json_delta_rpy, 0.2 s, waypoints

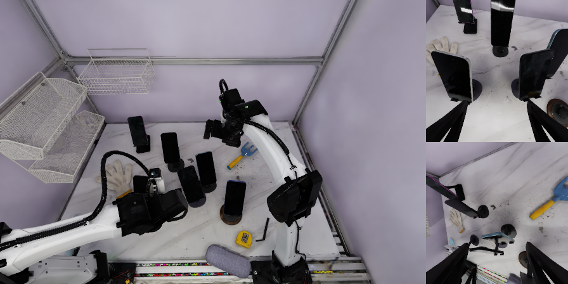R 415 -86 240, 33 37 -87, -2 -92 -40, 92. L 222 105 161, 70 7 -71, 13 -99 3, 92. Camera -57 -62 795, 64 -1 -77, -1 -100 1

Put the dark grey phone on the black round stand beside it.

{"right": {"position": {"x": 0.0, "y": 0.0, "z": -0.1}, "rotation": {"roll": 0.0, "pitch": 0.1, "yaw": -0.1}, "grip": 1.00}, "left": {"position": {"x": 32.7, "y": -44.6, "z": 12.4}, "rotation": {"roll": -0.8, "pitch": 5.4, "yaw": 9.2}, "grip": 1.00}}
